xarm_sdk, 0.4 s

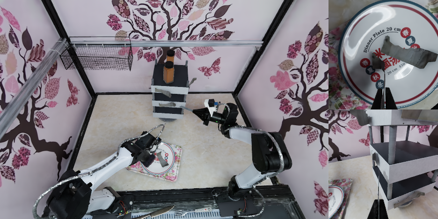R 390 -154 207, 46 88 -8, 89 -46 -2, 2. L 197 119 70, 21 -24 -95, -74 -68 1, 5. Camera -112 80 870, 62 -7 -78, -9 -100 2
right.set_servo_cartesian([390.4, -154.3, 207.4, -163.2, -85.4, 45.6])
right.set_gripper_position(15)
left.set_servo_cartesian([197.2, 119.0, 70.0, 179.6, -19.0, -47.4])
left.set_gripper_position(44)

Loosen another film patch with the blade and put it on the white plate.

right.set_servo_cartesian([390.3, -154.3, 207.4, -163.6, -85.5, 45.9])
right.set_gripper_position(0)
left.set_gripper_position(549)
